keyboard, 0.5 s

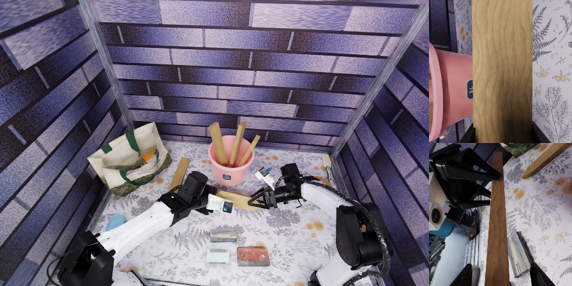R 147 722 398, -95 30 -7, 18 73 66, 53. L 10 720 418, 56 66 51, -19 70 -69, 48. Camera 885, 0 71 70, 100 -1 0

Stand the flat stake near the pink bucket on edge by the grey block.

R> a4 f5 s8 k1 x1 L> x19
